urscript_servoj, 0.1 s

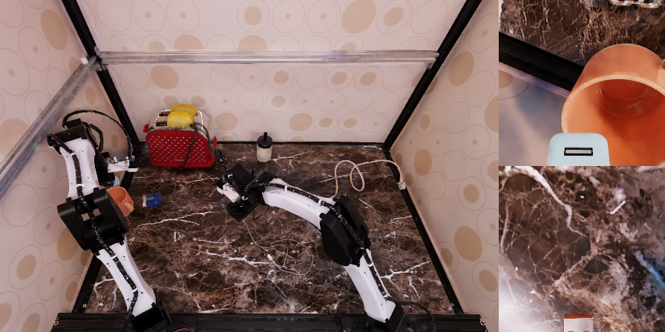R joints 48 132 111 -48 -6 2, 344 107 66, 16 35 -92, 75 -65 -12, 13. L joints 29 125 127 -79 1 100, 408 527 170, 19 9 -98, -93 -31 -21, 27. Camera -124 62 885, 64 0 -77, 0 -100 1
servoj([0.8454, 2.2954, 1.9415, -0.8292, -0.1120, 0.0282]) # right
rq_move(219) # right
servoj([0.5018, 2.1758, 2.2103, -1.3830, 0.0163, 1.7465]) # left
rq_move(181) # left

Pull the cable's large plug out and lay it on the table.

servoj([0.8684, 2.3806, 1.9988, -0.8455, -0.0120, -0.0039]) # right
rq_move(255) # right
servoj([0.5137, 2.2428, 2.2712, -1.4736, 0.0026, 1.7777]) # left
rq_move(254) # left
